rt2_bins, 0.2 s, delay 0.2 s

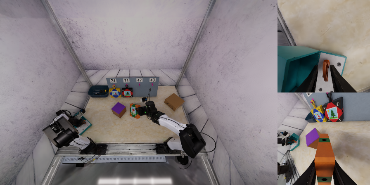R 294 -60 165, 54 66 -52, 44 -75 -50, 30. L 220 469 62, 37 -12 -92, -40 -91 -4, 29. Camera -142 -67 893, 66 0 -75, 0 -100 0

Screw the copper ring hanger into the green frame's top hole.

0 128 128 128 128 128 128 255 128 128 128 128 128 128 173
